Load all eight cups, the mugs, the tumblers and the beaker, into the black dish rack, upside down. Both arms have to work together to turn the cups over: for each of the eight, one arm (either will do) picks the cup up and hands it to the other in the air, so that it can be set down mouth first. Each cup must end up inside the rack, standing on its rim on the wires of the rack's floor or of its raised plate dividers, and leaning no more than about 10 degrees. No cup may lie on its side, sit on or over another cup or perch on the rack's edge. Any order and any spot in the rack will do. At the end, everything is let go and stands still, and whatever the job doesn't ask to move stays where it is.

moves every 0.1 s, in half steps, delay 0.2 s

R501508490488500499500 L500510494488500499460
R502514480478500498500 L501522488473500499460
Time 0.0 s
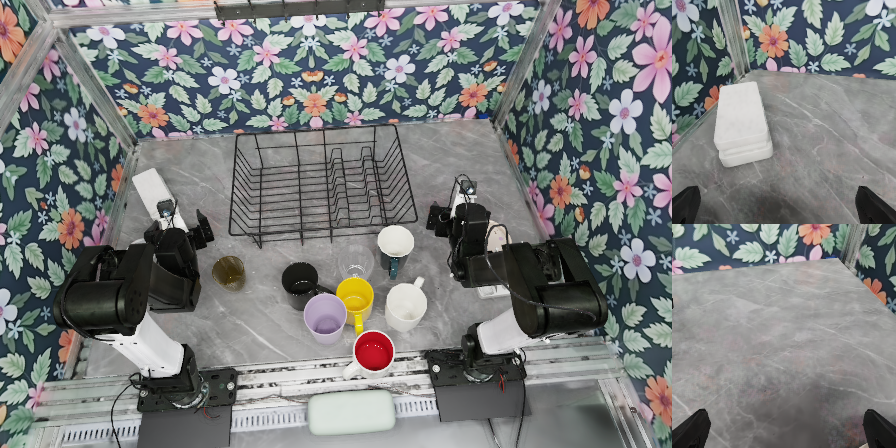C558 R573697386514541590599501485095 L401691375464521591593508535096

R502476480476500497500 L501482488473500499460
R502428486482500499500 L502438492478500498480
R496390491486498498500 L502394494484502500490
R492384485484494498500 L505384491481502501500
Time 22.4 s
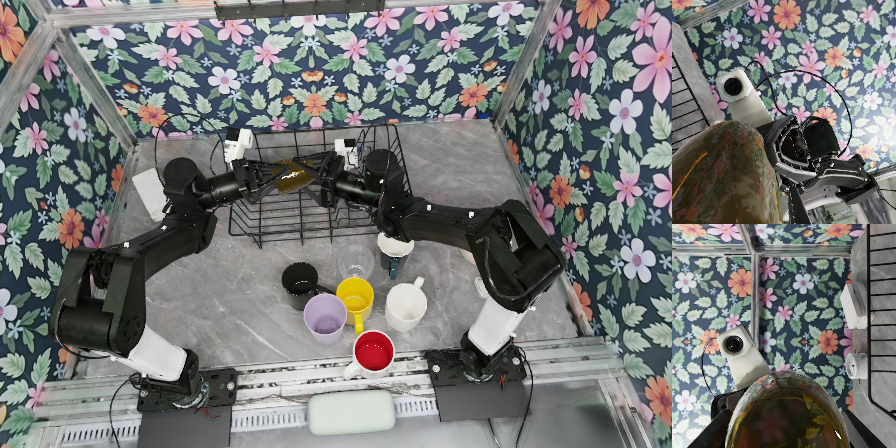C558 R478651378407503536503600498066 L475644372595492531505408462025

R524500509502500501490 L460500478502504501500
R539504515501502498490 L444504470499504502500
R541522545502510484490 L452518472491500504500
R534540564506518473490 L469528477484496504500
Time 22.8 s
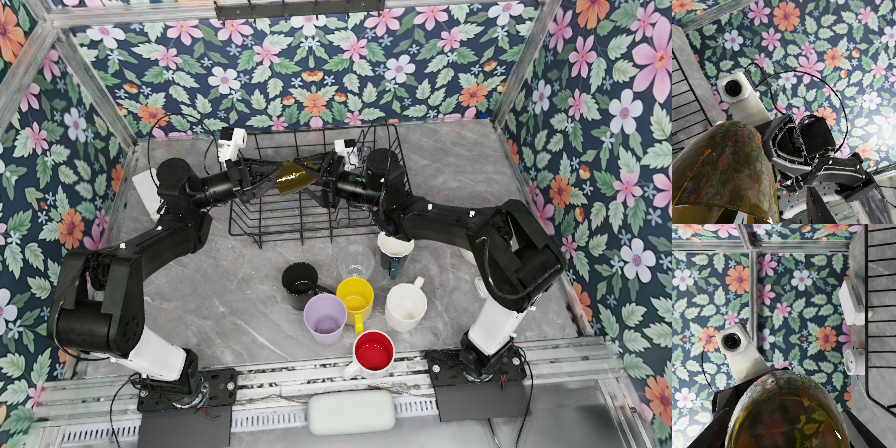C558 R479651378406504535503600497066 L470643371594492532505408462036

R508560598512526449490 L526550474475494514500
R487578627519532433490 L570576472466490524500
R482604645524532409490 L602598448468494541500
R490628645526532393490 L613620424470498556500
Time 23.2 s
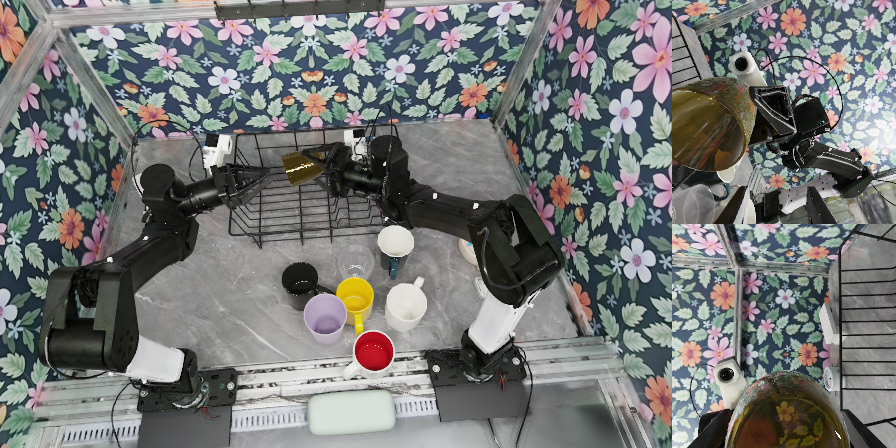C558 R482655389411515542517599501066 L467645368593496535509406466036

R503638621526520378490 L586634402478502571500
R513642601525510368490 L566638384486508579500
R529638573522500365490 L536630373498518589500
R542632556518492364490 L517622368505526593500
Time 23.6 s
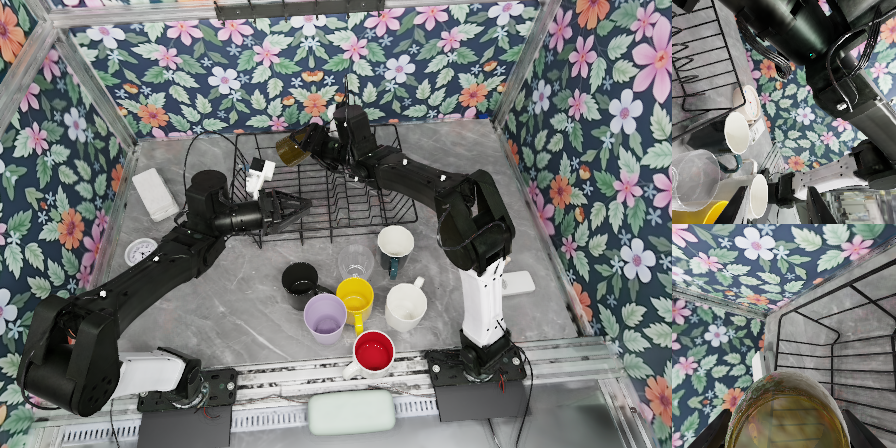C558 R477668413431544557559580511066 L486656354593521530529408475036

R548618534514484371490 L501612378514538597500
R549602524511480380490 L495606384517548602500
R540574511507484408490 L489590399523558604500
R529550506506488435490 L485584406524566605500
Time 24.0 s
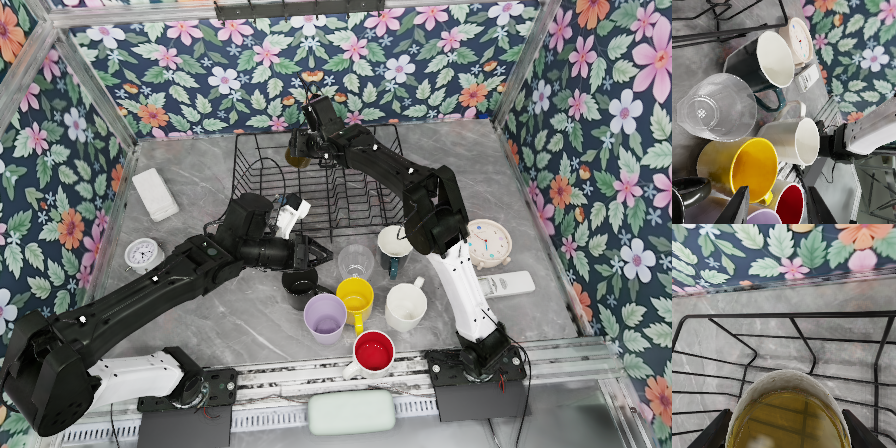C558 R477683425461568562592532523066 L493669334581556518559428463036

R520528502505496462490 L467574410525572603500
R512512503505500483490 L454562412526576601500
R508508500503504490490 L442546417527580597500
R506508500502504494490 L434534423527584595500
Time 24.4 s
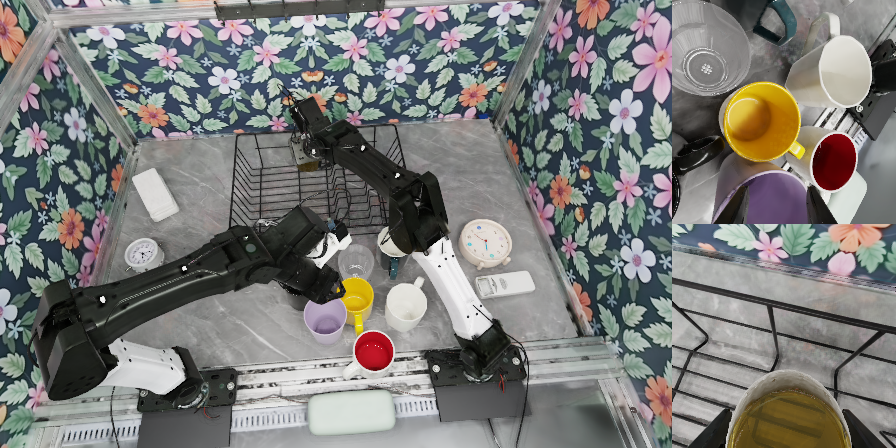C558 R479689427476574562595504532066 L498675320552585506565464433036

R506508502502506494490 L436520432527582589500
R504508499501506496490 L438510439525578582500
R504508499501506496490 L455508454518560561500
R504508499501506496490 L468506466513542543500
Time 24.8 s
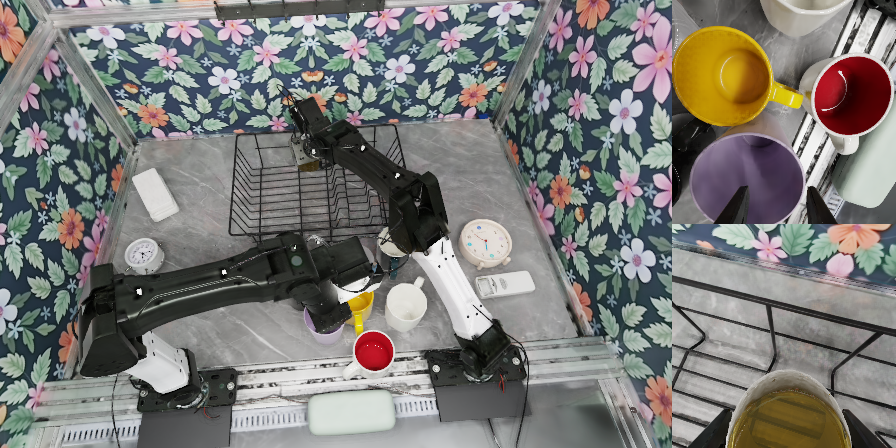C558 R480689427477574563595502533067 L498676309520598505538497407036

R504508499501506496490 L469510483506524531500
R504508499 L472510490504514524500
R502510499 L471512494500508521500
R502510499 L473514492501504519500
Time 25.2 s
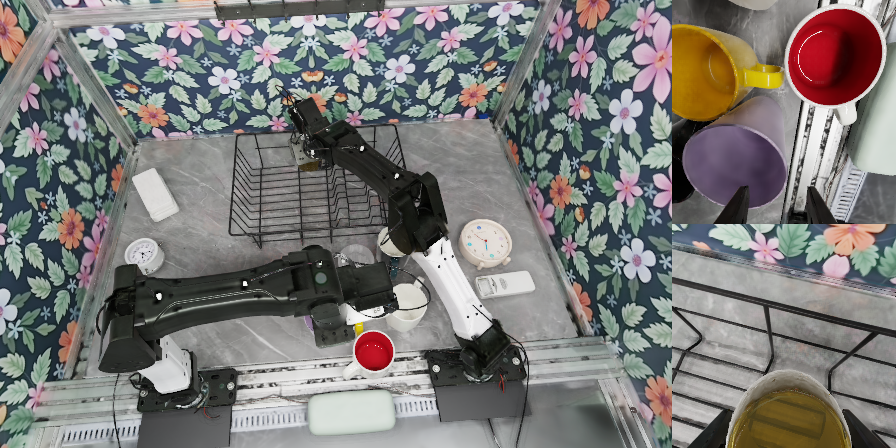C558 R480688427479574564595500531067 L498675304508599510517508402036

R502510499 L476514491499504518500
R501510498 L476514491499504518500
R500508500 L479512492498502516500
R500506500 L485506494499502510500
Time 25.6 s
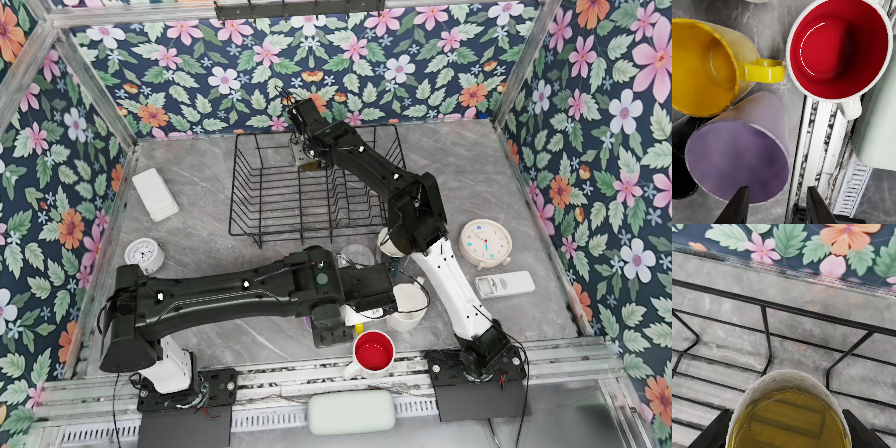C558 R480689427480574564595500530067 L497676304505599510515510402036

R500504500 L490502497
L496500499
hold
hold
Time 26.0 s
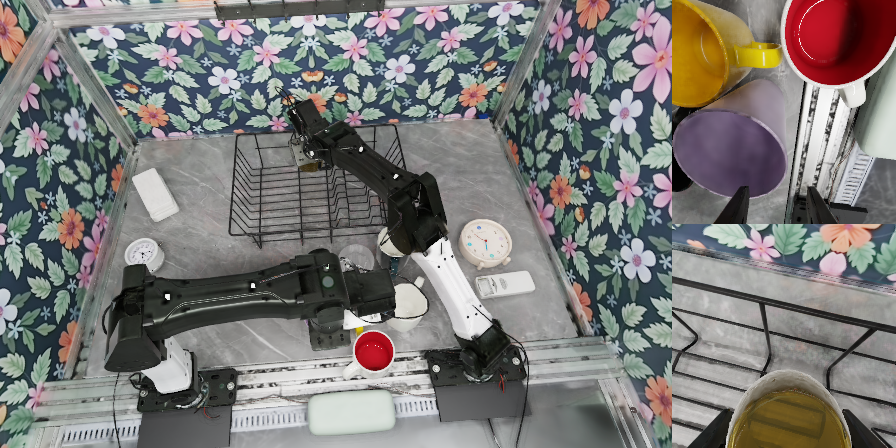C558 R480689427480574564595500530067 L495677303499600510513510401036

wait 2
R502514509498498501490 L512514501502498494500
R503526519 L524530505503498488500
R503534526 L520558504503498490500
R498528529 L514576502500500492500
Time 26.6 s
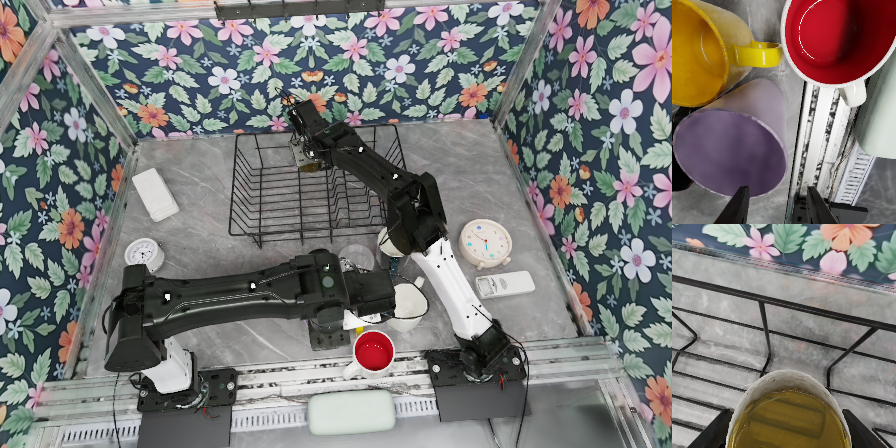C558 R480691427480575563595500530067 L495677303500599510513510401036

R501506525505498505490 L506568500499500496500
R500486523506498508490 L502554499501500498500
R502492515505498505490 L504530499
R499498510 L501520498500498500500
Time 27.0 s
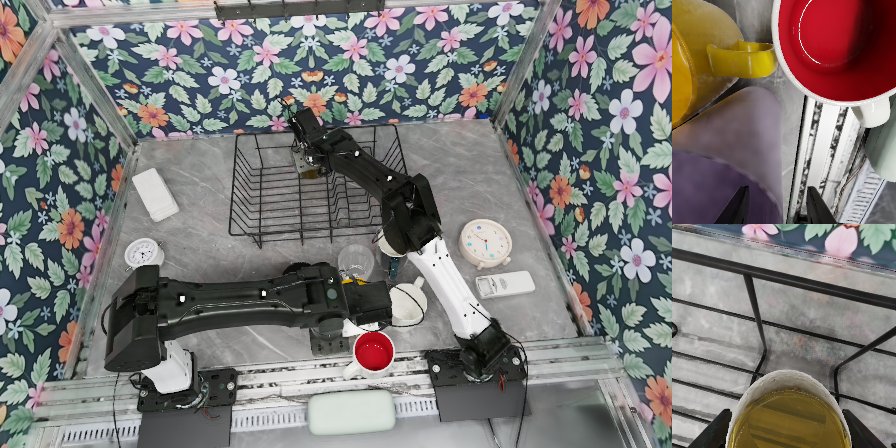C558 R480698429481576562595499530067 L494687303499599510513510401036

R500500506 L501512498
R501500504499498502490 L499512498
L499512498
R504500499 L499512498
